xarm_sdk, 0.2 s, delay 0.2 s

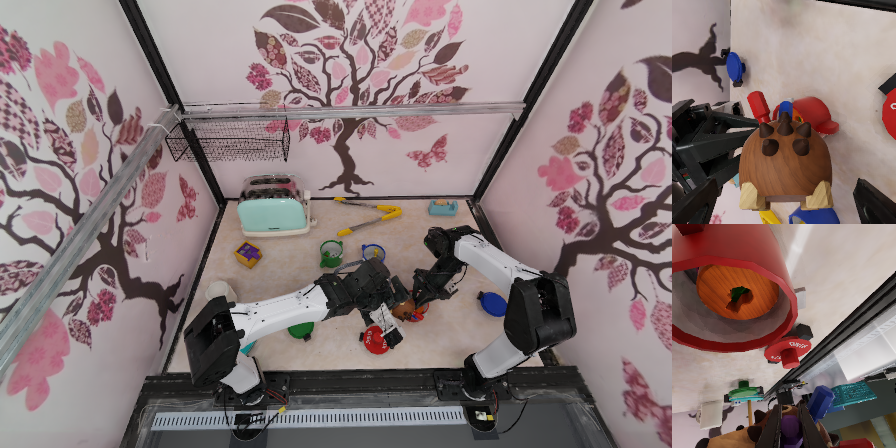R 189 -164 127, -35 47 -81, -92 -35 20, 13. L 168 -90 170, 14 -71 -69, -21 66 -72, 93. Camera -139 68 879, 65 0 -76, -2 -100 -1
right.set_servo_cartesian([189.5, -163.6, 127.5, 166.3, 33.7, -77.1])
right.set_gripper_position(116)
left.set_servo_cartesian([168.0, -89.7, 170.0, -133.6, -3.2, -165.6])
left.set_gripper_position(836)

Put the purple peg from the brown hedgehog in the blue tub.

right.set_servo_cartesian([189.5, -163.6, 127.5, 166.3, 33.8, -77.0])
right.set_gripper_position(0)
left.set_servo_cartesian([176.6, -99.1, 157.7, -133.3, -2.2, -164.0])
left.set_gripper_position(842)
